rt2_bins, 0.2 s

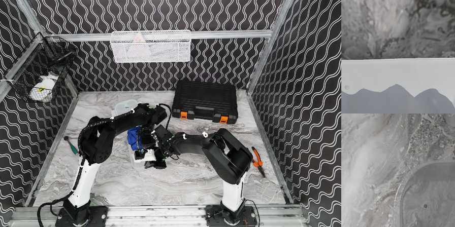R 199 49 58, -18 66 -73, 97 26 0, 6. L 326 62 35, -3 16 -99, -97 -24 -1, 50. Camera -156 -72 869, 64 1 -77, -1 -100 -2

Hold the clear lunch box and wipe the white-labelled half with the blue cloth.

0 128 128 128 128 128 128 255 130 125 129 125 128 127 222
